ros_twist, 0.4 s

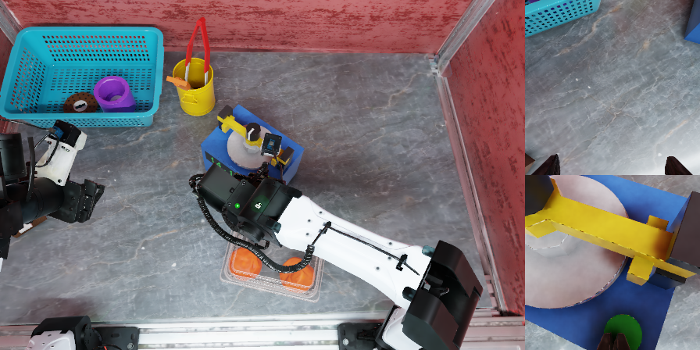R 297 -43 149, 63 -14 -76, -24 -97 -2, 0. L 266 280 213, 53 -19 -82, -34 -94 -1, 62. Camera 13 2 851, 39 -6 -92, -2 -100 6

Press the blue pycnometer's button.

right_twist: {linear: {x: -0.001, y: 0.001, z: 0.002}, angular: {x: -0.02, y: 0.01, z: 0.00}}
right_gripper: {position: 0.000}
left_twist: {linear: {x: 0.000, y: 0.000, z: 0.000}, angular: {x: 0.00, y: 0.00, z: 0.00}}
left_gripper: {position: 0.063}
